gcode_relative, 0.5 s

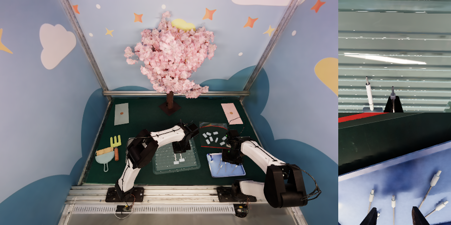R 175 -296 33, -2 -1 -100, -24 -97 2, 46. L 235 -8 38, -3 1 -100, 15 -99 -1, 4. Camera -128 66 883, 63 0 -77, 0 -100 0

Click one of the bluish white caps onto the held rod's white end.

T1 G91 G1 X-1.6 Y0.2 Z-1.1 A0.1 B0.3 C0.0 S17.3
T2 G91 G1 X-4.3 Y0.9 Z-9.1 A0.1 B0.1 C0.0 S0.6
